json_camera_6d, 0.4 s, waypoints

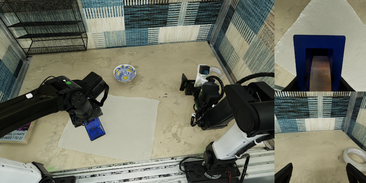R 256 -68 793, 1 -72 69, 100 2 1, 92. L -187 100 683, -6 39 92, 88 -41 23, 56. Camera 718, -1 -60 -80
{"right": {"position": [0.256, -0.068, 0.793], "rotation": [0.015, -0.693, -0.721, 1.000, 0.015, 0.006], "gripper": 0.092}, "left": {"position": [-0.187, 0.100, 0.683], "rotation": [-0.467, -0.825, 0.318, 0.882, -0.411, 0.231], "gripper": 0.056}}

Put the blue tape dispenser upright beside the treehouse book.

{"right": {"position": [0.256, -0.068, 0.793], "rotation": [0.015, -0.692, -0.721, 1.000, 0.015, 0.006], "gripper": 0.092}, "left": {"position": [-0.317, 0.145, 0.657], "rotation": [-0.844, -0.524, 0.115, 0.502, -0.696, 0.514], "gripper": 0.016}}
